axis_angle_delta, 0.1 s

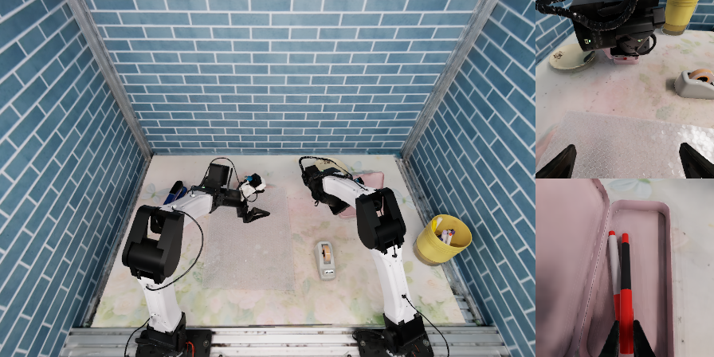R 453 -252 37, 23 -68 -69, -96 -29 -3, 12. L 395 60 130, 16 -88 -44, -98 -19 1, 93. Camera -131 50 887, 64 0 -77, 0 -100 0

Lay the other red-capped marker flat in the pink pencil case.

right position: -0.8 -0.2 -0.8; rotation: -0.01 1.00 0.00 2.6; gripper: 0.6
left position: -0.2 0.0 -0.3; rotation: -0.14 0.95 -0.29 0.5; gripper: 9.3
